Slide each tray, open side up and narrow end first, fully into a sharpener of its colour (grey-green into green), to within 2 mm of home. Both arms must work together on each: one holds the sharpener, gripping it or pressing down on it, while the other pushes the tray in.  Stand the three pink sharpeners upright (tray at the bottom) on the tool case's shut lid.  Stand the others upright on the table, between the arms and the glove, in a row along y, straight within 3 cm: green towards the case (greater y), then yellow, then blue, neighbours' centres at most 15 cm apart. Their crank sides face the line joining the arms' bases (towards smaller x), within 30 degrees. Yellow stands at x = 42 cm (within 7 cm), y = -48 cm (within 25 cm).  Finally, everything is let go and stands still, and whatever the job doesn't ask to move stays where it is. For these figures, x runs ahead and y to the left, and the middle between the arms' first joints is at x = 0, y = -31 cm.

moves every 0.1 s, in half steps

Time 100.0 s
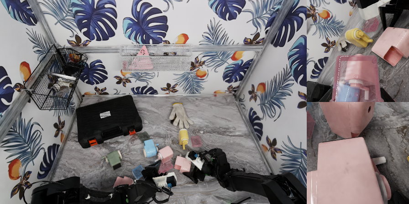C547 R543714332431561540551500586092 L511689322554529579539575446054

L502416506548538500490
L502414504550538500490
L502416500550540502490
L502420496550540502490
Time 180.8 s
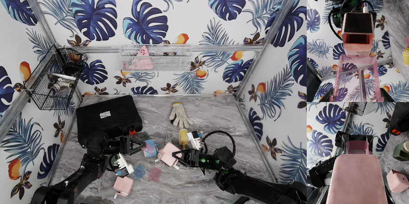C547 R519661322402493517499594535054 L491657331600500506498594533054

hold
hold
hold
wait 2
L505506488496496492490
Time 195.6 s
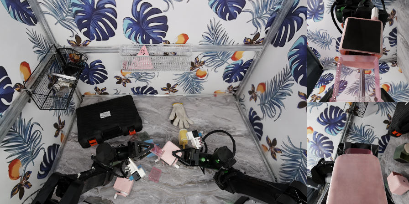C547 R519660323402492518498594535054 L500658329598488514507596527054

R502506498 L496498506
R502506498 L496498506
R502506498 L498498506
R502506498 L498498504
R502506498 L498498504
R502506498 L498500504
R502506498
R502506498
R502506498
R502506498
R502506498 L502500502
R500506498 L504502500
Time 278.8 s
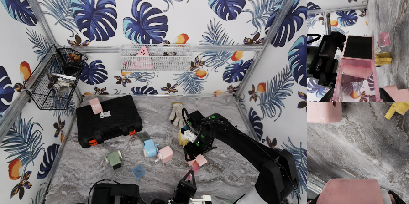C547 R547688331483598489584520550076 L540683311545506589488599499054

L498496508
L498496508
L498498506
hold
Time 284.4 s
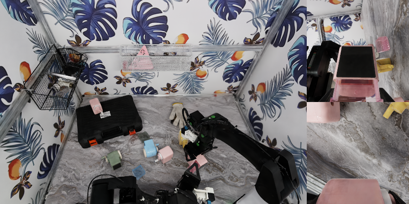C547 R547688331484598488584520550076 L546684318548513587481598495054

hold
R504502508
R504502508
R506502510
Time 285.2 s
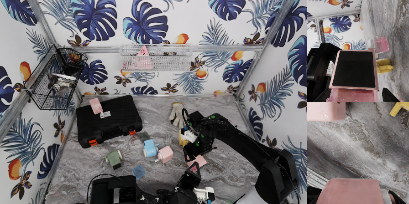C547 R546688330481597486584523549076 L546684319548514587480598495067

R509502512508498494490 L506500502502500498519
R509504512508498494490 L508498496502502496511
R509504512508498494490 L508496494
R509502512506498496490 L508496494
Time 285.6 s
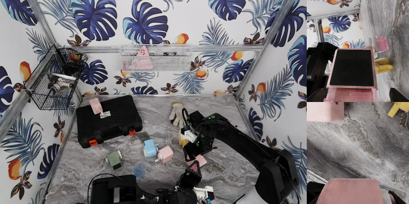C547 R546688331482598487584522549076 L546685320548515587479598495082

R508502508504498496490 L508496494
R504502506 L487488483500504496500
L467478472498508498500
L450474468496512500500
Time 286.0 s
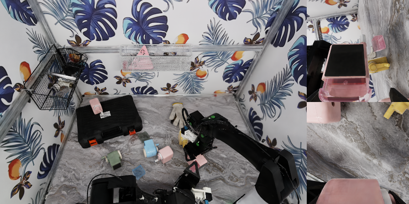C547 R547688332484598489584520550076 L543686318548516586477597495082

L444464463496512498500
L463468472496510494490
L479484481498506496490
L492498492498504500460
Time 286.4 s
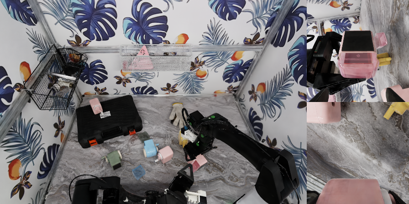C547 R547688332484598489584520550076 L538682315552516584479598495072

L496500494498502500460
L506500500498502500465
L514500505498500498485
L526502505498500498493
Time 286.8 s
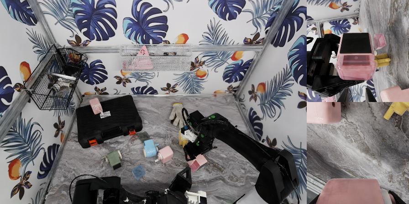C547 R547688332484598489584520550076 L539682315553517583478597495021

L536504506
L530504507
L522502509
L517500511
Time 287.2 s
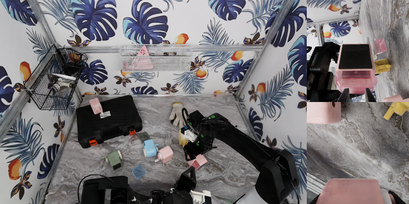C547 R547688332484598489584520550076 L544684316553517583478597494020

L521502511
L520502509
L516502509
R498500496 L512500507
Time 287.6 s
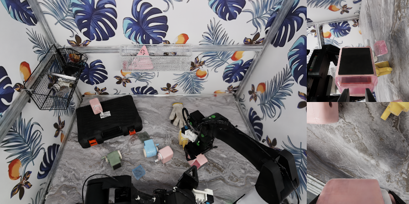C547 R548688332485598490584518551076 L546684317552517583479597494020

R496500496 L510500504
R494500496 L490496498
R492500494 L473492489
R494500494 L451488480
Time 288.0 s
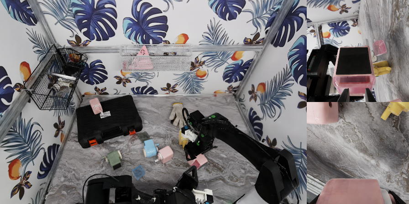C547 R547688332484598489584520550076 L545685317552518583477597494020

R496498496 L439480473
L441470475500500494500
R506500502 L455470480500500492500
R506502502 L461478484500498494500
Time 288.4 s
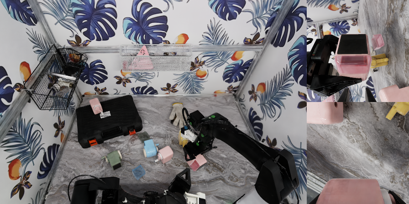C547 R546688332482598488584522550076 L538683314554518582477597494020

R506500502 L465484486
R506502502 L467482486
R506502502 L469482486500496496500
R504502502 L471484489
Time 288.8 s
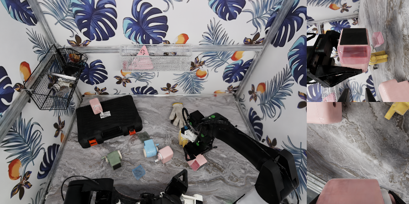C547 R547688332483598488584521550076 L534682312554517582478597495020

L471488489
L470490491
L472490493
L478490495
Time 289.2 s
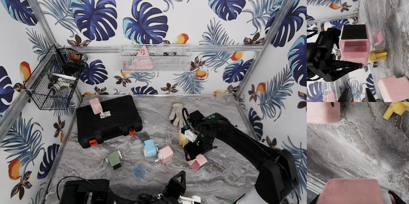C547 R547688332484598489584520550076 L532681311554517583477597495020

L482490497
L484492497
L484492497
L484492497
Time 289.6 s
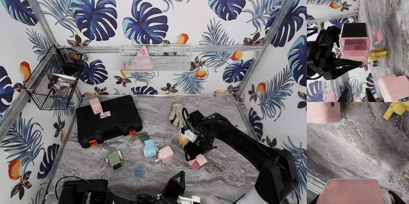C547 R547688332484598489584520550076 L531681310553517583477597495020

L488492497
L494496500
hold
hold
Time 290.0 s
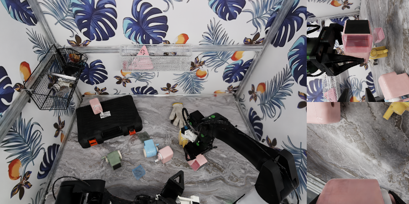C547 R547688332484598489584520550076 L530680310553516583479598494020

hold
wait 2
R477490519510500506490
R456480538517500513490
R450476544521500513490
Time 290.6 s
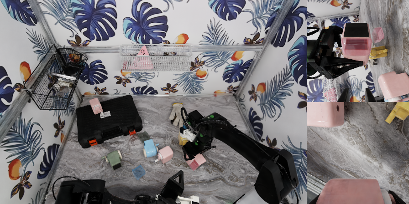C547 R544687333482598491583520552076 L530680310553516583479598494020

R441472555525500517490
R435472561527502519490
R429470569531502522490
R445476555525502517490
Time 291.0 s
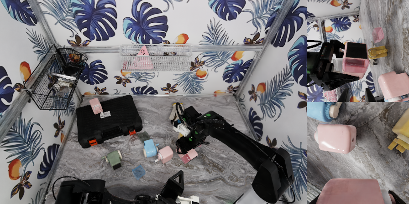C547 R536684340475597502581520555076 L530680310553516583479598494020

R443476559527502517490
R437474565529502519490
R424470576533502522490
R418468582535502526490
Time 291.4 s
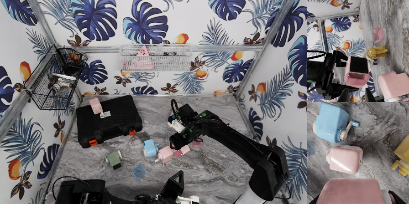C547 R527682347468594512579520558076 L530680310553516583479598494020

R416466586537504530490
R418466586535504532490
R416466588536504534490
R412464590536504536490
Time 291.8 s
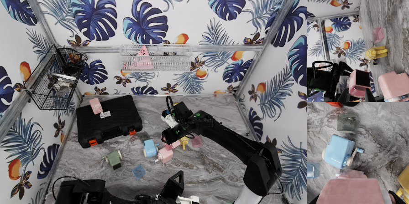C547 R517682356459588523578521559076 L530680310553516583479598494020

R408462590538504538490
R406462590538502538490
R403460591540502538490
R403458591540502540490
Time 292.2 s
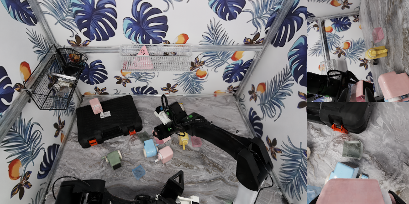C547 R506683365450580533576522561076 L530680310553516583479598494020

R401452593542504540490
R401446593546504540490
R403440595548504538490
R405438596550506536490
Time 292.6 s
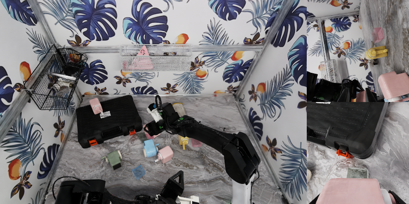C547 R495685373442570541573523564076 L530680310553516583479598494020

R407436598550506536490
R413434592550506534490
R416434590552506533490
R416432590554506533490
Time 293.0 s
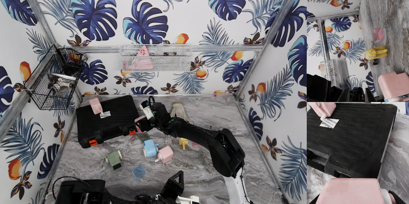C547 R481686385436556552571519567076 L530680310553516583479598494020

R420428586555506531490
R422428584557504531490
R424428582559504529490
R432432587559506529490
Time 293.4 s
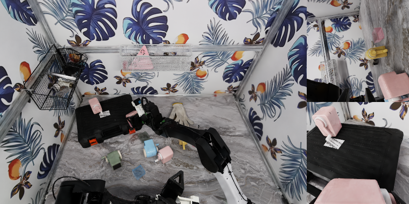C547 R470684392431543558569515571077 L530680310553516583479598494020

R440444587557508527490
R450450578551506522490
R455454564545506520490
R466456546539504518490
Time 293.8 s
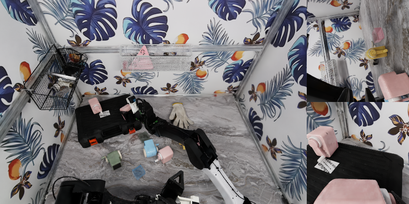C547 R460683405429523566569505572076 L530680310553516583479598494020

R476468533531504516490
R485478521525504513490
R489484517521504513490
R493490516517504511490
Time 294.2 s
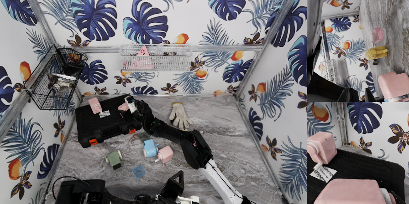C547 R457683407428516568569502572076 L530680310553516583479598494020

R495494514516504509490
R497500512512504507490
R500506508510504506490
R500512508510504504490
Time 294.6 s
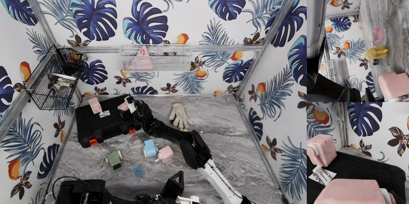C547 R456683408428513568569502572076 L530680310553516583479598494020

R502516508508504504490
R502516506508504504490
R502516506506504502490
R502516506506504502490
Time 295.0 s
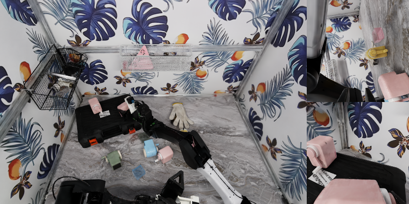C547 R456683408428511568569501572076 L530680310553516583479598494020

R504516506
R504516506
R504516506
R504516504
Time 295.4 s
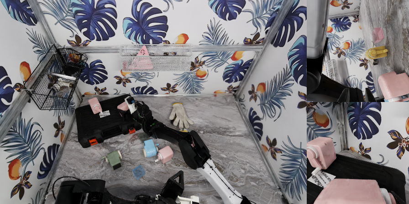C547 R456683408428509569569501572076 L530680310553516583479598494020

R504516504
R504516502
R504516502
R502516502
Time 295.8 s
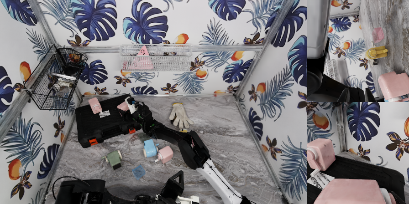C547 R456683409429506570570501572076 L530680310553516583479598494020

R502516502
R502516502496500496490
R502516502496500496490
R502516502
R502516502
R502514500
R502514500
R502514500
R502508500
R500500500
R500498500496500496508
hold
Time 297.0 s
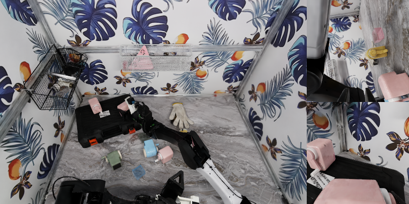C547 R456683409429507570570501572076 L530680310553516583479598494020

R502496500496500496514
R502494500496500496496
R500482500500498500504
R498450500508498508500
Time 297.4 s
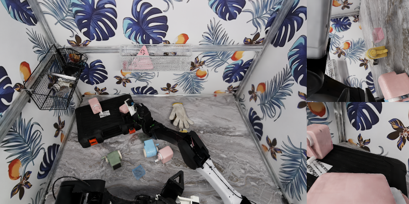C547 R457690408430516569570499571082 L530680310553516583479598494020

R496438500509498512513
R496428500511498515508
R496422500511498517505
R496420502513498519500
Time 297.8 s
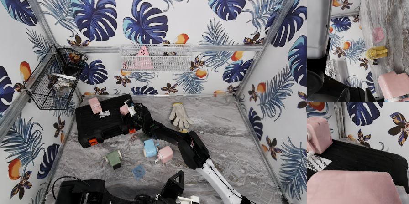C547 R457692408430519569570499571092 L530680310553516583479598494020

R515404483513498519500
R534390464515498521500
R534374462517498521500
R544362460517502521500 L496502506490496496508
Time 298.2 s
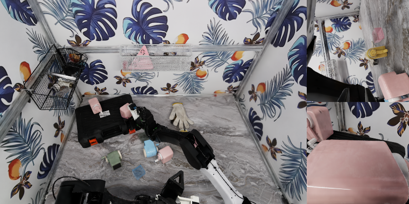C547 R462695403431524568570499571092 L530680310553516583479598494022

R527358477521502525500 L496502506490496496508
R515356489521502527500 L496502504492498496505
R498350502525500529500 L500496502494498496500
R496350504525500529500 L500494502
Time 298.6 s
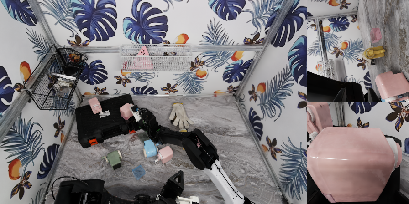C547 R466696400432527568571499571092 L529681310552518583479597492028

R496350504525500529500 L500494504
R496350504525500529500 L500492502
R496354504523500529500 L502492502
R523368487519504525500 L498496510490496494500
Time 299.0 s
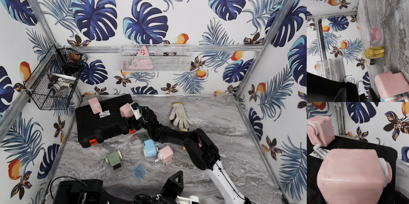C547 R465689400431521569571499570092 L529681310552519583480597490028

R547398470511508519500 L491502516480494491500
R570444461504512508500 L485506521474490491512
R576474464498516504500 L483512521470490491512
R580494468494518500500 L483520519468490492506
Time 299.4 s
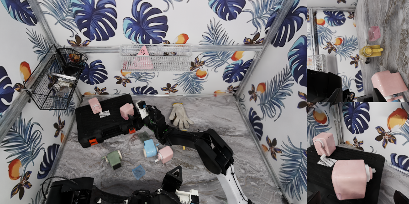C547 R474677394433515573574500568092 L528679313550524583487597480039

R584500470492518500500 L481528517468490494511
R586494470492520500500 L481528517466490494511
R586490470494520502500 L481526517466490492506
R584488470494520502495 L481524517466490492510
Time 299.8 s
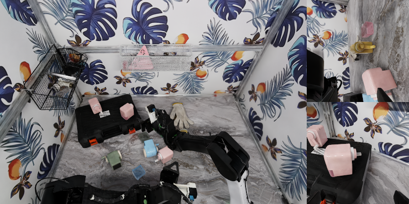C547 R489677387441521578580501560091 L525681317546536581495592462052

R582492470494520502495 L481522515466492492510
R584498470492520500500 L483522515466492492505
R584502468492520498500 L483522513466492490509
R586506466490520498500 L485520513468492490509
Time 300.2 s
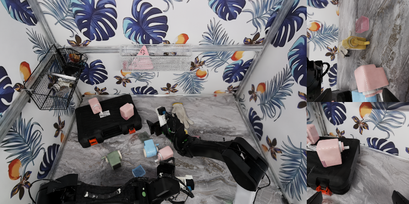C547 R501675381448523582585502553088 L522682321544545578502586449063

R586512466488520495500 L483520513468492490505
R586518466486520495494 L485518513466492490506
R586524466484522493494 L485516513466492490506
R586528464484520493500 L487516511466492490500
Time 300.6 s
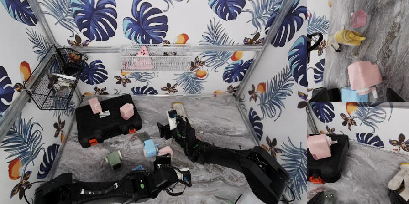C547 R516673374457527586590503544082 L519684325542555572512575435074

R586536464484520491500 L485518511466492490505
R586546464484520491500 L485518511466492490505
R584552464484520491500 L485518511466492490500
R582560464484520491500 L488516509466494490500
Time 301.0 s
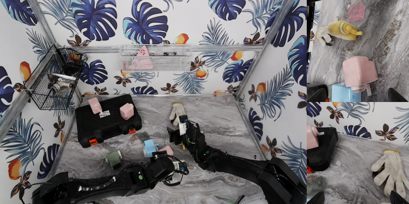C547 R529676368466532588594503535082 L516686328541564565520563425078

R580564466484518493500 L490514510466494490500
R578564468484518493500 L488514509466494490500
R574568468484518493500 L490516508466494490500
R570568467486516493500 L488518507466494490500
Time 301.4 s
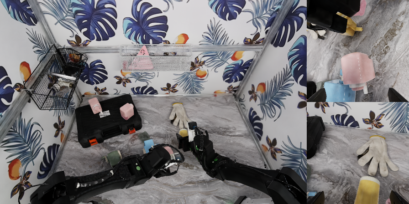C547 R541684362474537589596502527082 L514686332542571557529549418078

R570570467486516493500 L490520508466494490500
R568572469488516495500 L490522508466494490500
R565568473492516498500 L492524508466494490500
R561566475494514498500 L492528508464496492500
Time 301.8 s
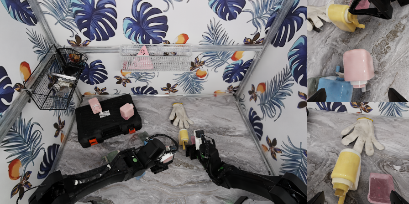C547 R551694357482544588598500520082 L511686335543574551537537415078

R541540486496510500500 L496528502472498497500
R533532490498510502500 L496526500474500497500
R526528491500508502500 L498526498476500499500
R531538487498508500500 L496524502476500499500
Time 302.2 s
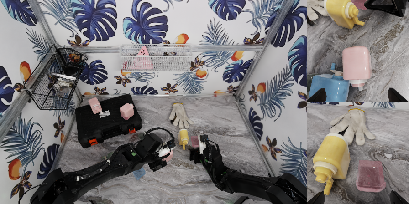C547 R558701353487546588599500515082 L510687337545578542542523412078

R531542487498508500500 L496524502480498499500
R524536493498506500500 L496524500482500499500
R520530495498506500500 L498524498484500499500
R512522497 L500522498486502501500
